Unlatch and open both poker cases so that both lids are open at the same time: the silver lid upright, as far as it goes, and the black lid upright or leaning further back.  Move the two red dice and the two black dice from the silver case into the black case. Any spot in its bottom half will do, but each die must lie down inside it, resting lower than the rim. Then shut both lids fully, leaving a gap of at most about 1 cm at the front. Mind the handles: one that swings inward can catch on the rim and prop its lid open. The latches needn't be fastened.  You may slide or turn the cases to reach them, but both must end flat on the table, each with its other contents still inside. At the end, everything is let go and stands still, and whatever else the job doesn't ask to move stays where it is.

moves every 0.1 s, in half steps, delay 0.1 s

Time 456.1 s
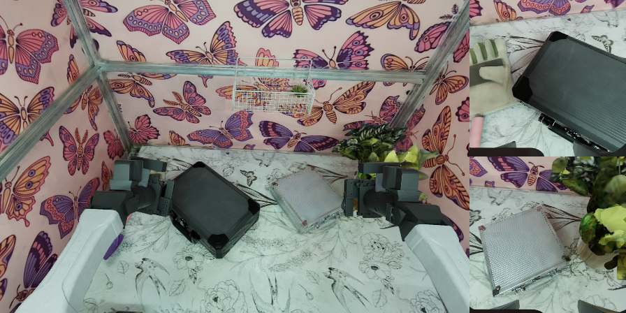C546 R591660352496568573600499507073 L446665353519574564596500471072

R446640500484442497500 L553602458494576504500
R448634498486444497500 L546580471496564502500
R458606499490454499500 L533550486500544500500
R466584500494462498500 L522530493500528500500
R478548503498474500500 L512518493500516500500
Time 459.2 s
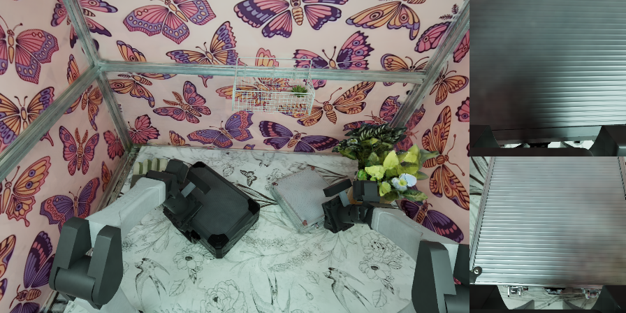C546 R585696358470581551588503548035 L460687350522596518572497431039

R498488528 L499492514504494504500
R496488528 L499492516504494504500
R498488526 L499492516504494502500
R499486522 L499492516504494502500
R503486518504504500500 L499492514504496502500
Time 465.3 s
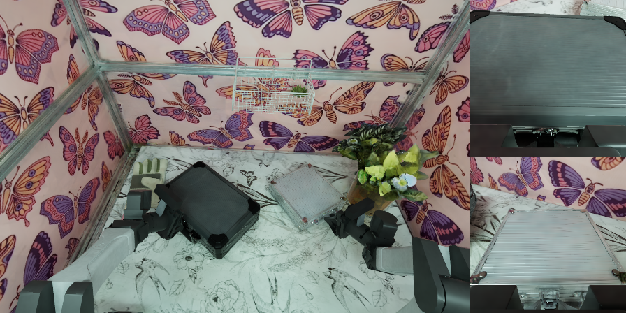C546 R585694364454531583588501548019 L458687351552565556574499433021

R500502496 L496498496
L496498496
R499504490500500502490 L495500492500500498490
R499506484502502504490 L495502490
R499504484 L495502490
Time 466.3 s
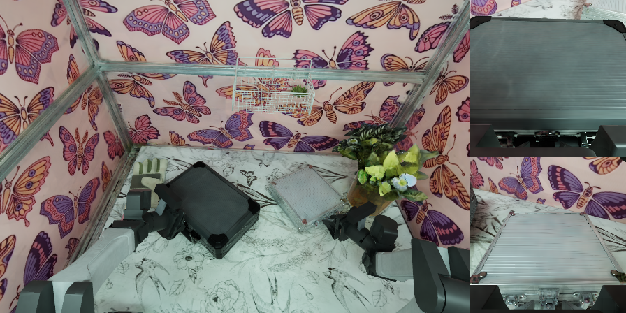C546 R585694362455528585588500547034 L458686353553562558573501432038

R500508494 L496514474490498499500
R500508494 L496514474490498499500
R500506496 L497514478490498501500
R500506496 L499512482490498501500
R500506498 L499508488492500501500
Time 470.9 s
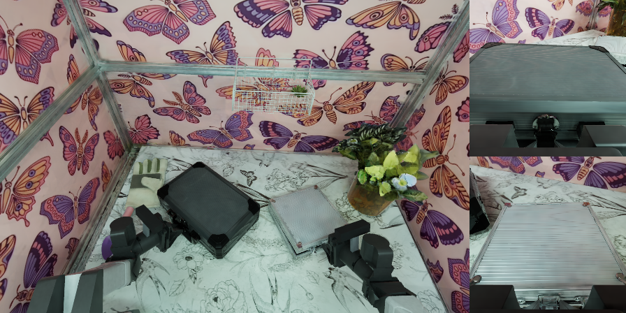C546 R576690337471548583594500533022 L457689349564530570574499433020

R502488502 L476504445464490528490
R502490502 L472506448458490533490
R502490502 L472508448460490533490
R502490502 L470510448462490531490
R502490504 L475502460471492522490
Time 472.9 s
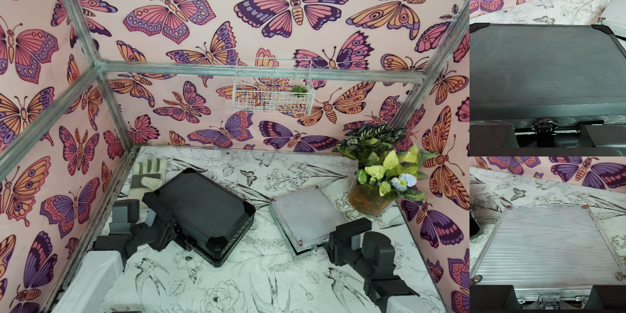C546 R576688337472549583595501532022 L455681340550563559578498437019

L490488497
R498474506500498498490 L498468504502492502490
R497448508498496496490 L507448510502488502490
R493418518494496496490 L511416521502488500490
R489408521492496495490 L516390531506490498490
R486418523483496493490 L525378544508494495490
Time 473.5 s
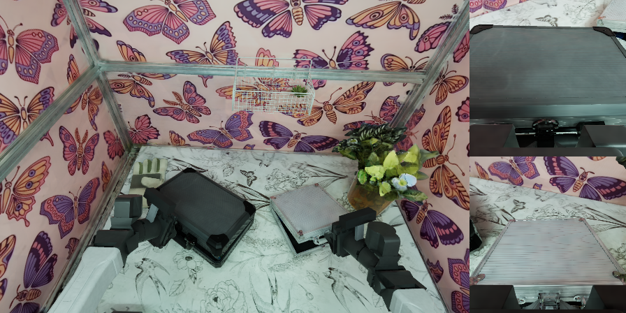C546 R575676342472546584595501531022 L456675341546566559580499439019

R483440521475496492490 L529378550508494495490
R482456525471496490490 L534386560508494495490
R480460529471496490490 L538390566508494493490
R478460538475498490490 L545396575510494493490
R477460544477498492490 L550402581512494493490
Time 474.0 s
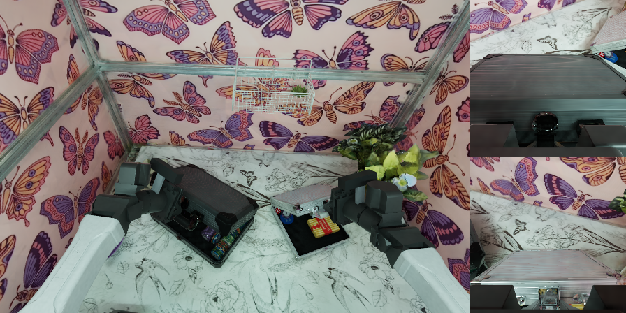C546 R572656354473551582595501531022 L462655349545568558580499440019

R475466546479498491490 L554412587512494493490
R475472548481496491490 L556420590510496493490
R475480546482496493490 L558432594508496495490
R475484544483496493490 L558442594508496495490
R477490542485496493490 L558456594506496496490
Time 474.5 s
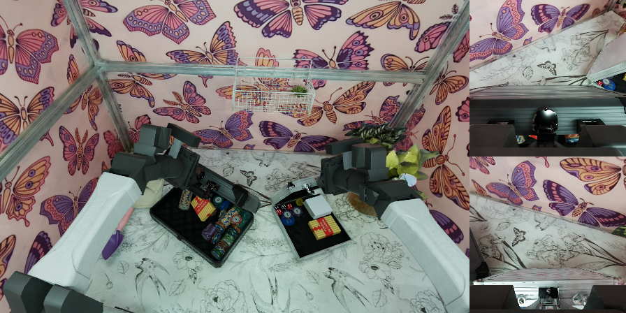C546 R567647368474558577595501531022 L473640365546566560580499440019

R477492540488496495490 L556464594506496498490
R478494536490496495490 L558476594504496498490
R478496536490496495490 L559484596504496498490
R478498532492494495490 L550492585
R478498530492494495490 L541498573
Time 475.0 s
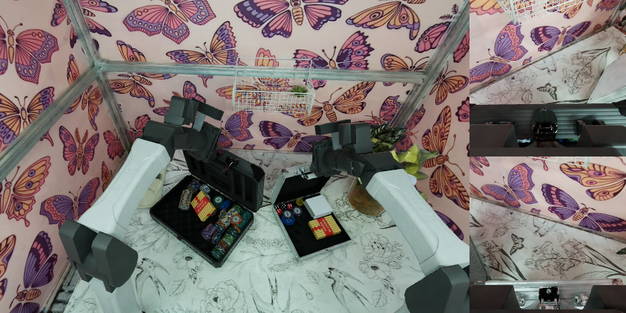C546 R564644379476563574595501530022 L487635384546565561580499440019

R478500526494494496490 L521500543
R478500526494494496490 L505498522
R477500522496494496490 L494496506
R477500522496492496490 L494496502
R479500517498492498490 L494496504
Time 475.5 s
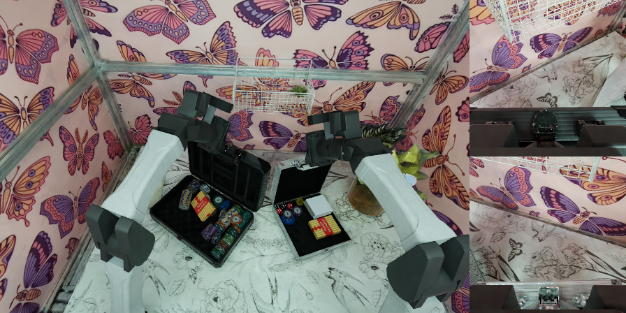C546 R561644387477565572596501529022 L492635390546564561580499440019

R479500517498492498490 L494496504
R481500511500490498490 L494496504
R482500505500490498490 L494496504
R482500497502490498490 L496496504
R484500497502490498490 L498496502
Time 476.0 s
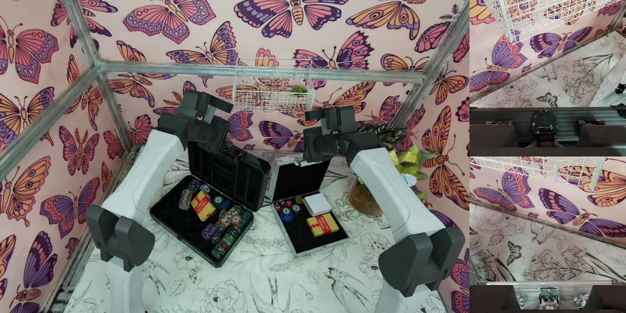C546 R561644390478566572596501528022 L492635390546564561580499440019

R484500497500490498490 L500496502
R484500497500490498490
R484500497500490498490
R484500497502490498490 L500496502
R488500497502492498490
R494500498500494498490
L498496502
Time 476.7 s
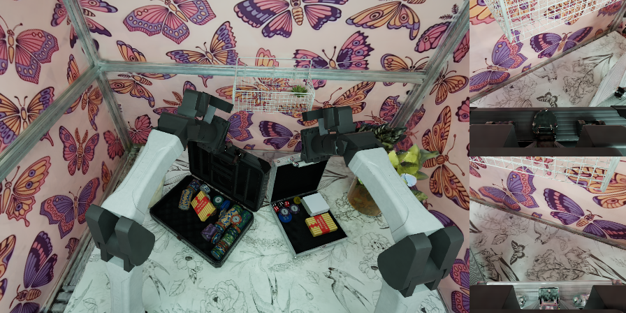C546 R558644390476566571595501531022 L492635390546564561580499440019

R504500500
R504500500
R506500502
R504500502
R504500502
hold
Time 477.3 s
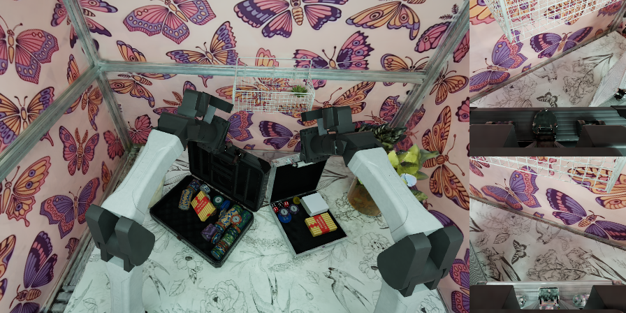C546 R558644390475566571595501532022 L492635390546564561580499440019

R504500500
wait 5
R500500500502500498517
R498500498502500500517
R500498498502500500517
R499502492
R501486486496502502500
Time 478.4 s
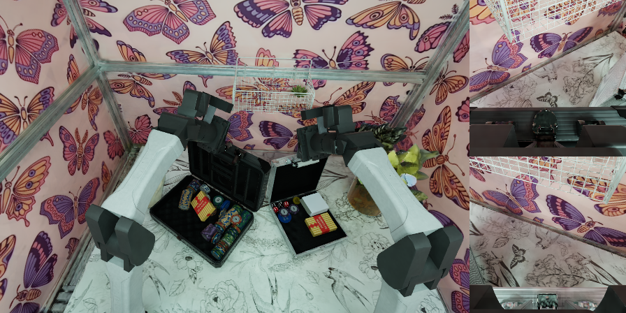C546 R558642392475563573594499533039 L492635390546564561580499440019

R503466482500502504500
R501454482502502504500
R502462476500500504500
R502460472498500504500
R504456470496500506500
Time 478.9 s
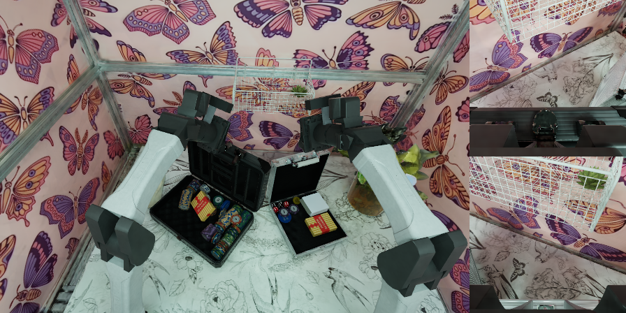C546 R557631394473555579594497534039 L492635390546564561580499440019

R510462445492500505500
R519480421488500503500
R527516398482502501500
R533536390480502501500
R529560396482502501511
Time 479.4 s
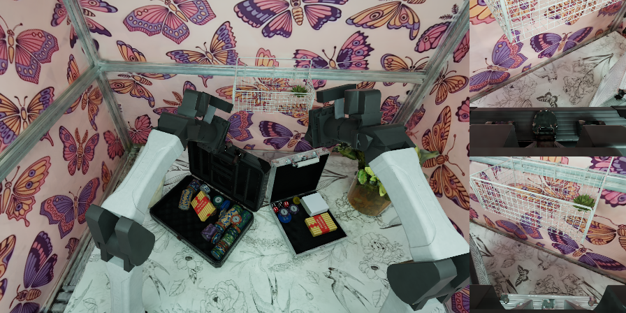C546 R558619385470548582594497535039 L492635390546564561580499440019

R524572408486502503511
R508614415488502503507
R496642418490502505500
R483678433494504504515
R477690451498504506516
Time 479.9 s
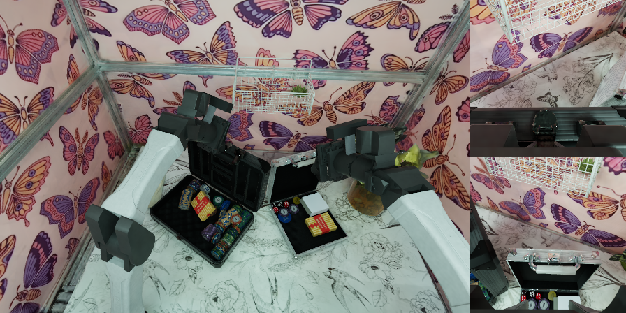C546 R562635366470551580593498536054 L492635390546564561580499440019

R473688480503506508509
R476678502505508508500
R477654516509510509500
R475644522511510509500
R478626528507510508500
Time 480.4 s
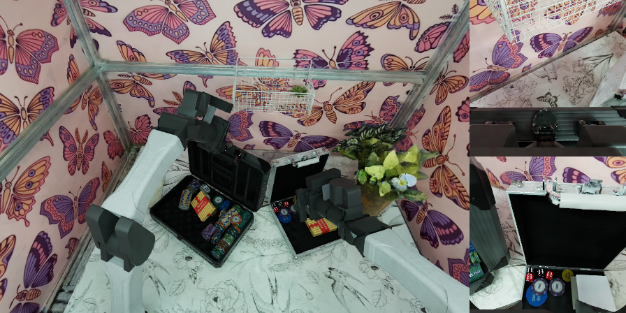C546 R557670361468550580592498538066 L492635390546564561580499440019

R482610531505508508500
R488582535503508508500
R492570531503508508500
R497556510496508506500
R504546494492508505500
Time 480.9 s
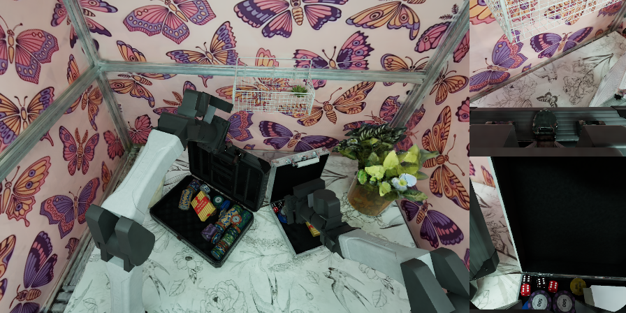C546 R552685370468544584593497537066 L492635390546564561580499440019

R507538483488506503500
R508540477486506503500
R508546475484506501500
R508548473482506501500
R508548473484504499500
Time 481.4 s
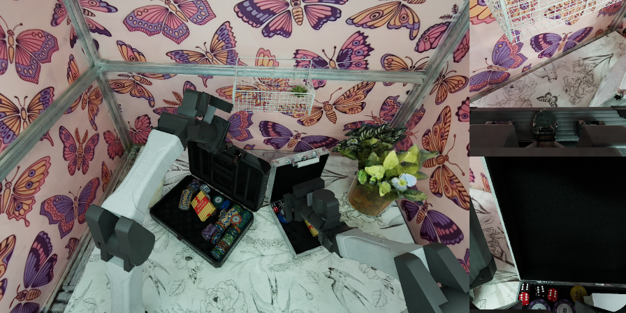C546 R552684372468541585593498536066 L492635390546564561580499440019

R508544475486504499500
R505532484488502499500
R501516492494500498500
R500504496
hold
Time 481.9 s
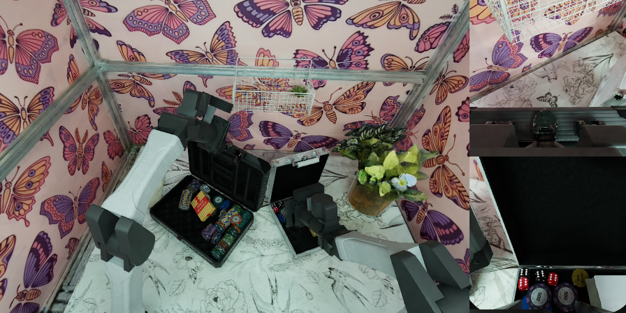C546 R553690369470547583594500534066 L492635390546564561580499440019

hold
R493504518500500500480 L500502500
R487510539500500500480 L500506500
R482512555500500500492 L500506500
R478500564504500502509 L500506500
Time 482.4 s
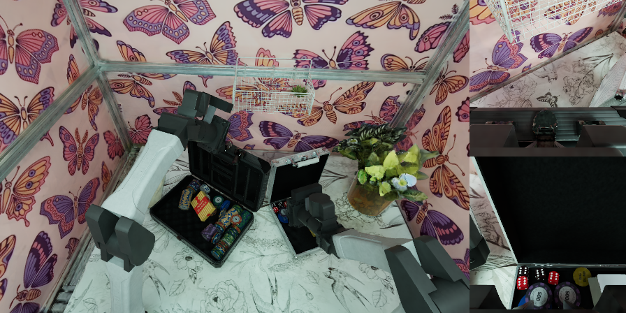C546 R552694370470549582594500534043 L492635391546564561580499440019

R483484547508500501500 L498504498
R490478531508500501500 L498504496
R493488520508500501500 L498504496
R493498522508500501500 L498504496
R494506524508500501500 L498504494
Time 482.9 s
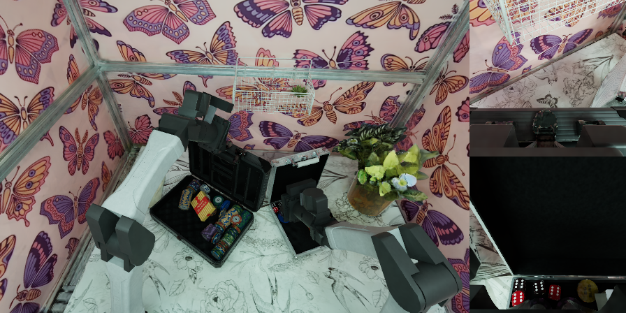C546 R550696375470550581594500534046 L492636391547563562580499440019

R492508525508500503500 L495504492
R493508522506500502500 L495504492
R493514520 L495504492
R495514516 L495504492
R495516514 L495504492
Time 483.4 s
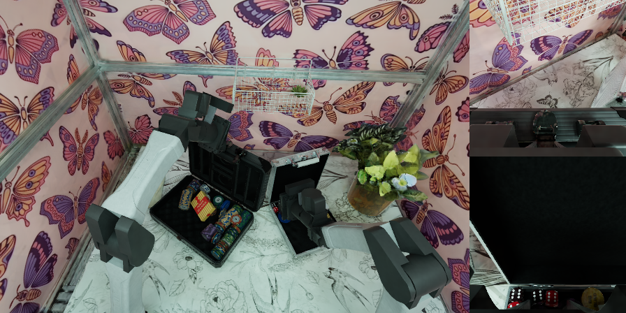C546 R549697379470546584594500534046 L492636391547563562580499440019

R496516506 L496504494
R498516504 L498504494
R500516500 L498504494
R500516500 L498504494
R500516500 L498504494
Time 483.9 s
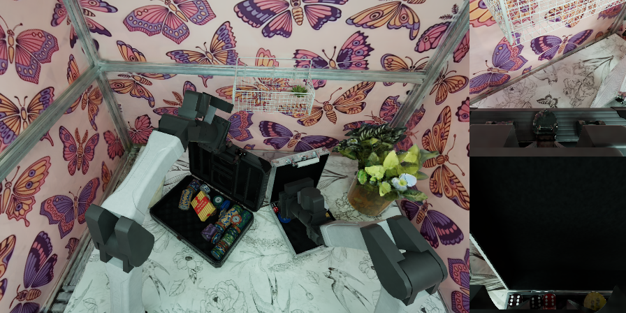C546 R549697380470545584594500534046 L492636391547563562580499440019

R500516500 L498504496
R500516498 L500504498
R502516494 L500504498
R502514494 L500504498
R504514494 L500504498
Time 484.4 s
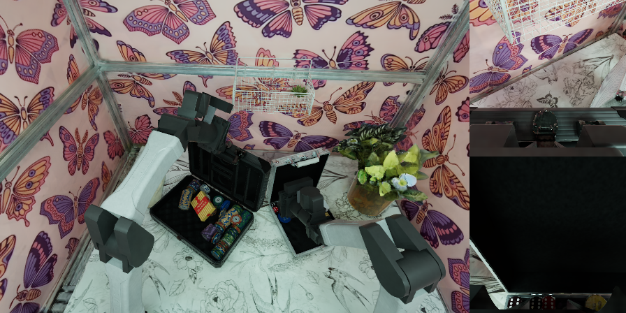C546 R549697381470545584594500534046 L492635391546563562580499441019

R504514494 L500504498
R501514492
R503514492
R504514494
R502514494
R504514494
R503514492
R503514492
R503514492
R503514492
R503514492
R505508486
R509504479
R510504471
R512504465
R513508459
R515512459
R512512467
R510512471
R508512475494500498500
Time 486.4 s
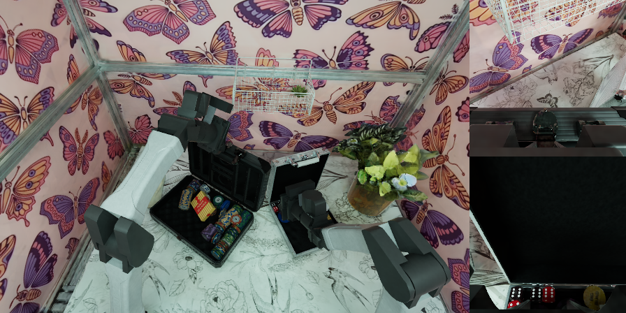C546 R550697378470544585594500534046 L492635391546563562580499441019

R508510475494500498500
R508510475494500498500
R508512477492500499500
R507510480492500499500
R505510486494500498500
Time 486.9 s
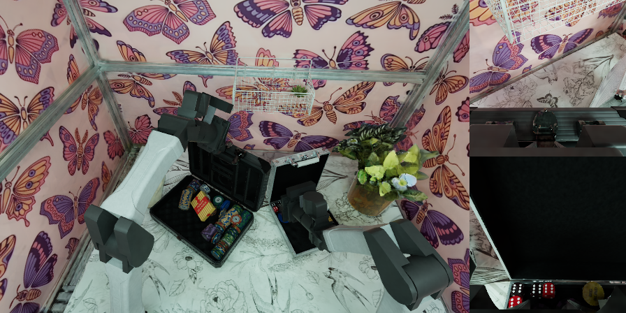C546 R550697377470544584594499534046 L492635391546563562580499441019

R503510488
R503510492
R503510492
R504510494
R502510494
R502498494496500498505
R502486494496500498505
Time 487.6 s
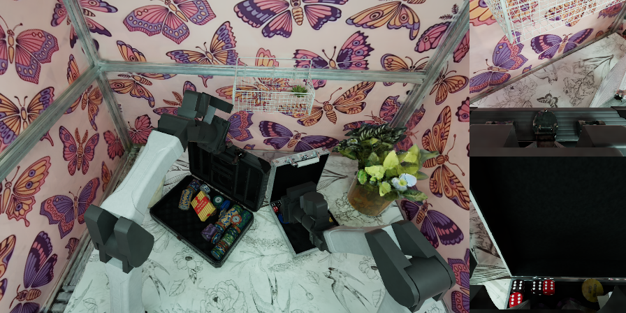C546 R550697376470545584594499534046 L492635391546563562580499441019

R498484504
R493480518
R488480535
R485480545
R485484547508500503500
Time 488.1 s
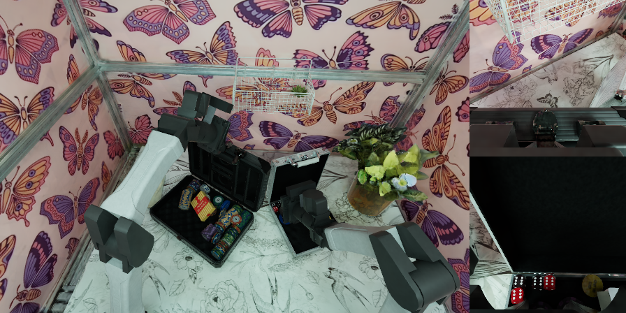C546 R550697375470550581594500534050 L492635391546563562580499441019

R485490543510500503500
R488494535510500505500
R488500533508500503500
R490500529508500503500
R492500525506500504500
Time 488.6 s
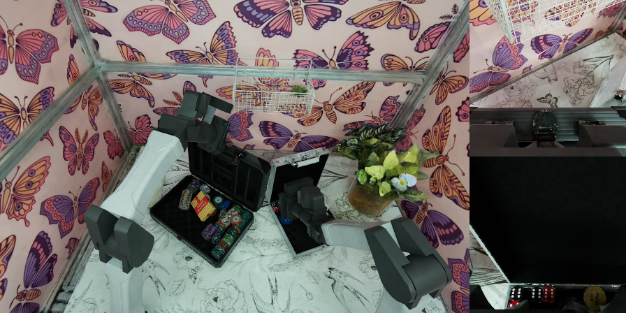C546 R549697379470549582594499534050 L492635391546563562580499441019

R493500520506500504500
R493500518
R491500519
R491500517
R491500517
R491500517
R496500506
R502502496
R505502486
R506502476
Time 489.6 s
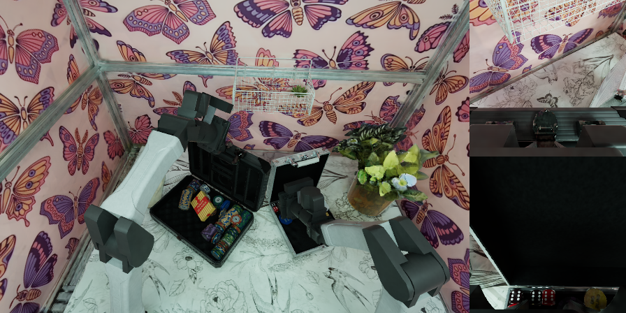C546 R549697379470547583594499534050 L492635391546564562580499440019

R505490478
R501478488
R500466498
R496454504
R495454510506500504500
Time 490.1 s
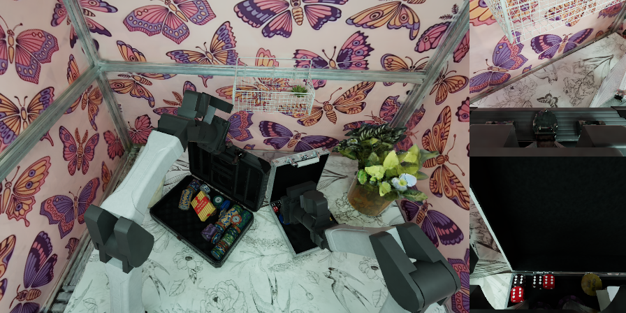C546 R551697374471550582594499534050 L492635391546564562580499440019

R491454519510500503500
R490454525512500505500
R490454529514500505500
R487454539514500505500
R483456549517500507500
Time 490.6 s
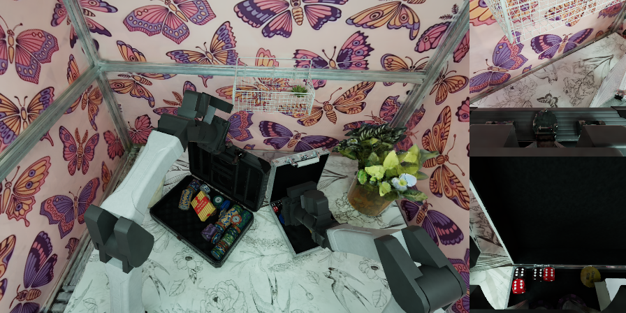C546 R552697372471553580594500534050 L492635391546564562580499440019

R480458559517500507500
R477458568518500507500
R478458560518500507500
R481458547520500507500
R485458541520500507500
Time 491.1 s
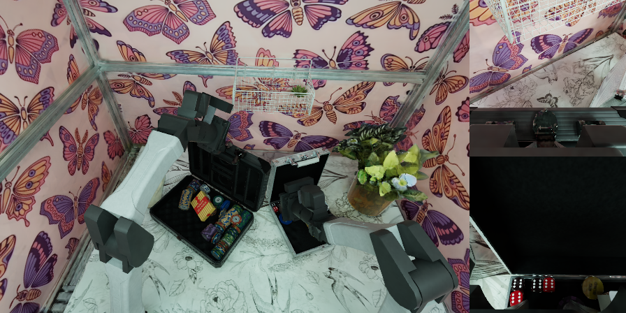C546 R550697376472555579594500534050 L492635391546564562580499440019

R487458541520500507500
R487458541520500507500
R487458541520500507500
R487460539520500507500
R488460535518500507500
R490460529518500507500
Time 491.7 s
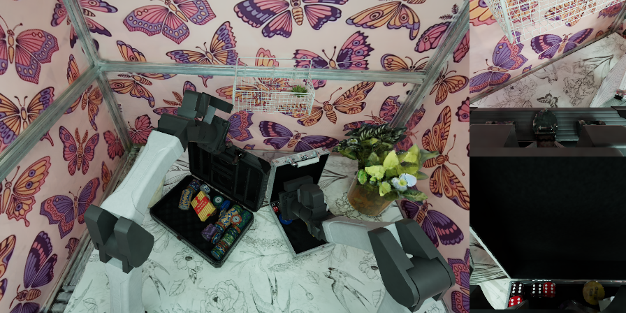C546 R550696378471554579594500534050 L492635391546564562580499440019

R492466523514500505500
R495476514510500503500
R499484508506500502500
R500492502
hold
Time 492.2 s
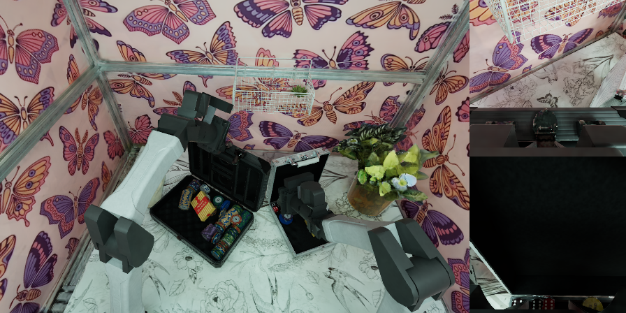C546 R549692381470547583594500534050 L492635391546564562580499440019

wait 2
R500506500
R500514500
R500520500
R500528502
R500538498
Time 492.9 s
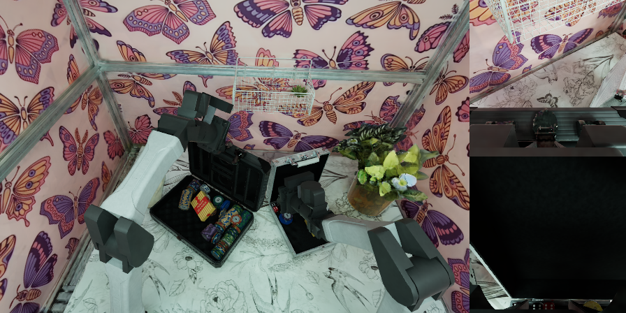C546 R548691382470545584594500534050 L492635391546564562580499440019

R502546496
R502538494
R503530492
R503526490
R503524490
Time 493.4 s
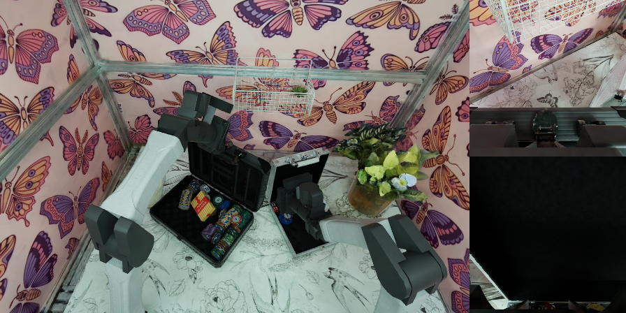C546 R548694383470545584594500534050 L492635391546564562580499440019

R505526490494500498500
R505528488494500498500
R505528488494500498500
R503522490494500498500
R502510496
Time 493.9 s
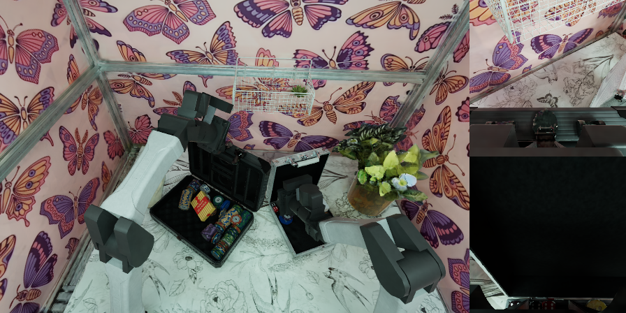C546 R548696382470546583594500534050 L492635391546564562580499440019

R500500498
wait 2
R500500500500500500495
R500500500500500500495
R500500500500500500492
R500500500500500500492
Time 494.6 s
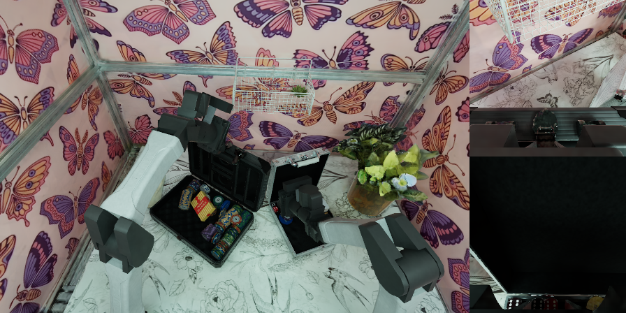C546 R548697382470547583594500534042 L492635391546564562580499440019

R500500500500500500492
R500500500500500500492
R500500500500500500495
R500500500500500500492
R500500500500500500492
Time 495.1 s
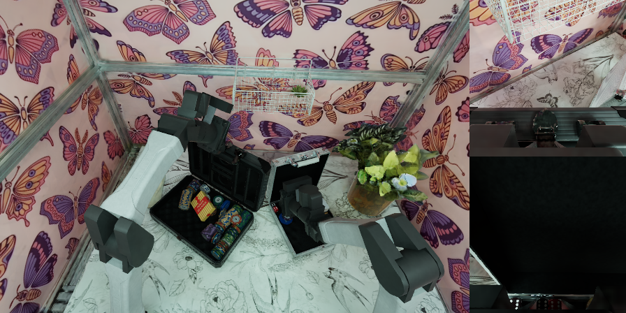C546 R548697382470547583594500534029 L492635391546564562580499440019

R500500500500500500495
R500500500500500500495
R500500500500500500506
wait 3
R500478498
R502454496
R501426492
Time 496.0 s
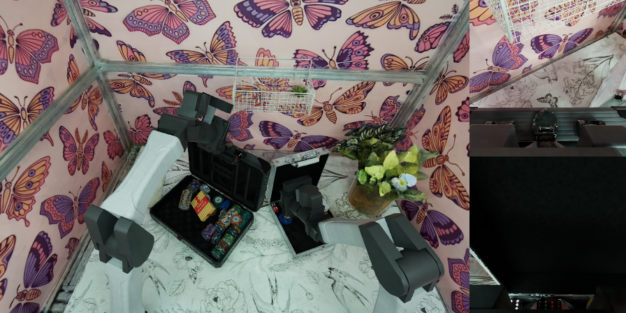C546 R548697381470547583594500534028 L492635391546564562580499440019

R502398494
R503366484504496502500
R506348472504492502500
R503380426500476500500
R496418388496460496500
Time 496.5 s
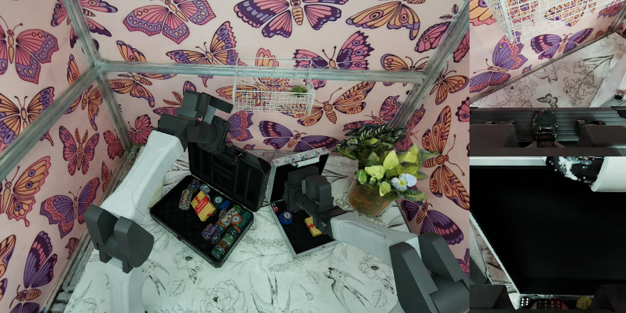C546 R549679377468547583593500536028 L492635391546564562580499440019

R459488368489448493500
R425544363483442489500
R391562373483440487500
R371550376485436489500
R367514401493446492500
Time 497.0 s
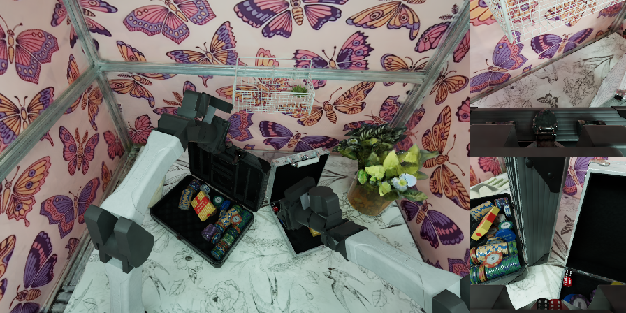C546 R537677354446552566578501563028 L492635391546564562580499440019

R367494425498456494500
R358490451498472494500
R352488476500486494500
R351486496502498496500
R354488506500504496500
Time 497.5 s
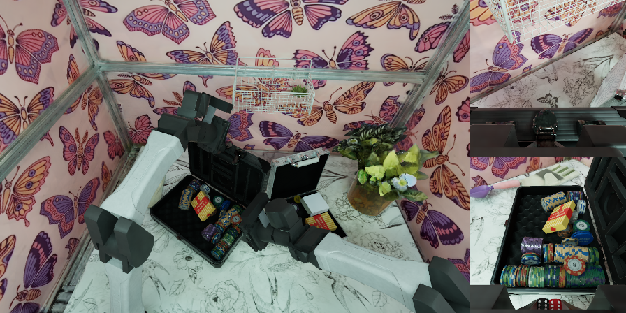C546 R506679338432557545556502583028 L492635391546564562580499440019

R360490528500506496500
R363492543498506494500
R370498565498504494500
R377504576497502492500
R389512584495502490500
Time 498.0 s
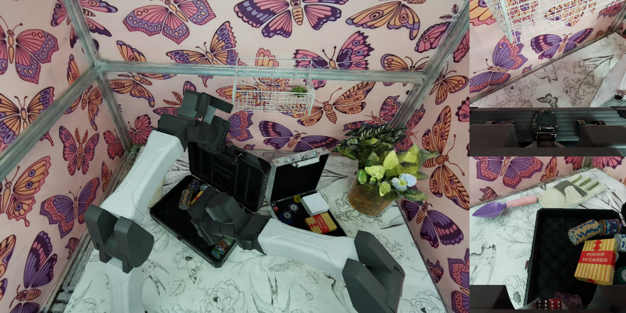C546 R474679344431559543554501584028 L492635391546564562580499440019

R399518579495500490500
R424534561495500490500
R449548544495500488500
R472566526493500488500
R479574521495500490500
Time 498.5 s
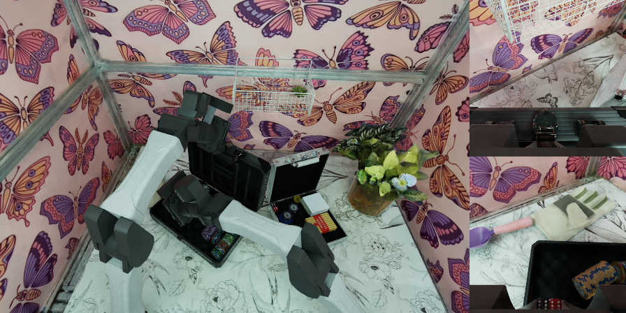C546 R453683358432560543554501584028 L492635391546564562580499440019

R485572517495500492500
R485562519
R489532517
R493508513
R497490510
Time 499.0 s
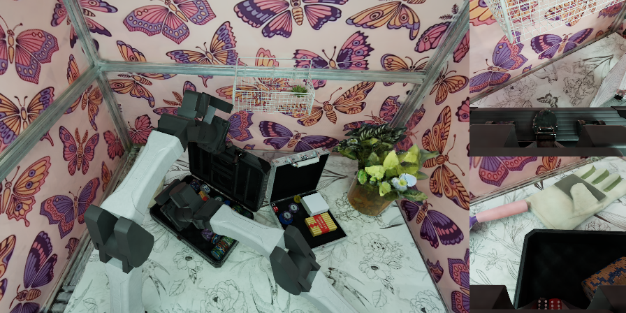C546 R450696360435565540554502584028 L492635391546564562580499440019

R497490510
R499494510504500500514
R499494510504500502514
R499496508502500500510
R500502506
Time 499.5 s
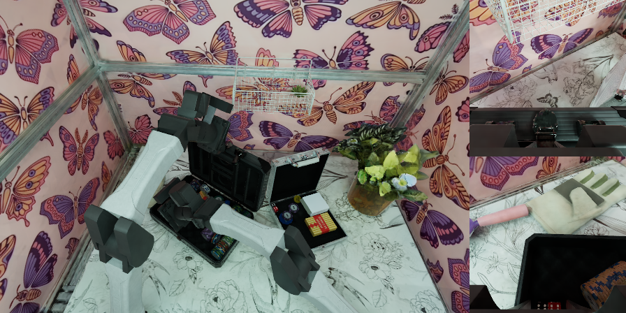C546 R449695361434563541554502584043 L492635391546564562580499440019

R502502506
R504506504
R506508502
R504508500
R502506498
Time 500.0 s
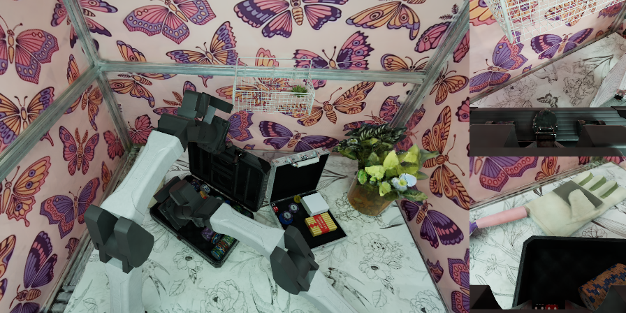C546 R449694362434563541554501584042 L492635391546564562580499440019

R500506496
R500504498
hold
hold
hold
R498496498
